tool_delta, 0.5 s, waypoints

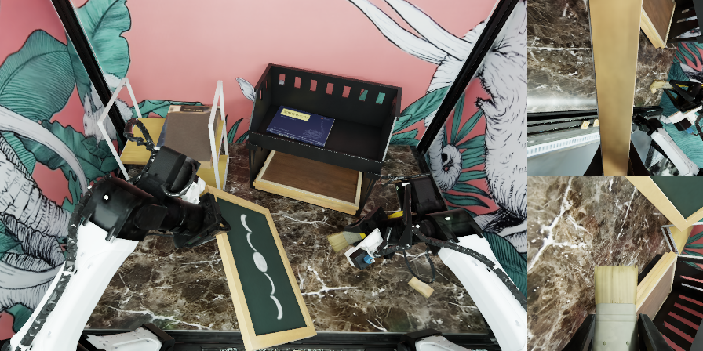R 225 673 360, -56 77 30, -50 -61 62, 37. L -82 554 312, 52 81 26, 79 -57 22, 14. Camera 880, 0 77 63, 100 0 0

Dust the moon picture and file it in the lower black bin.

R488504501497495501463 L503518475498507627486
